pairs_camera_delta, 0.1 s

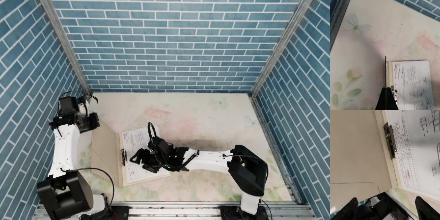R -123 245 816, -79 30 54, 60 56 57, 79. L -327 59 832, 9 4 100, 94 -33 -7, 3. Camera 896, 1 -63 -78

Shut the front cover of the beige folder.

R: position x=-15 y=-41 z=-42 rotation rx=+2.4 ry=-6.9 rz=+6.4 grip=+1 | L: position x=+16 y=-3 z=+1 rotation rx=-1.4 ry=-3.8 rz=+2.1 grip=-3
